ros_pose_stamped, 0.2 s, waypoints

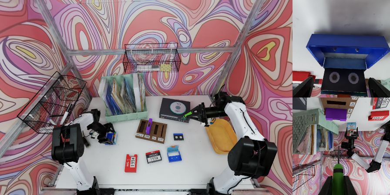R 335 -211 268, 18 88 -43, -98 19 -2, 15. L 319 270 49, -3 -48 -88, 100 -1 -3, 85. Camera -89 3 843, 70 3 -71, 1 -100 -3
right_pose: {position: {x: 0.3347, y: -0.2110, z: 0.2681}, orientation: {x: -0.545, y: 0.648, z: 0.332, w: 0.417}}
right_gripper: {position: 0.0154}
left_pose: {position: {x: 0.3192, y: 0.2698, z: 0.0495}, orientation: {x: 0.686, y: 0.685, z: -0.185, w: 0.161}}
left_gripper: {position: 0.0847}

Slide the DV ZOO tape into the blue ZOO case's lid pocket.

right_pose: {position: {x: 0.3345, y: -0.2109, z: 0.2681}, orientation: {x: -0.544, y: 0.648, z: 0.331, w: 0.417}}
right_gripper: {position: 0.0000}
left_pose: {position: {x: 0.3210, y: 0.2780, z: 0.0850}, orientation: {x: 0.695, y: 0.676, z: -0.177, w: 0.168}}
left_gripper: {position: 0.0858}
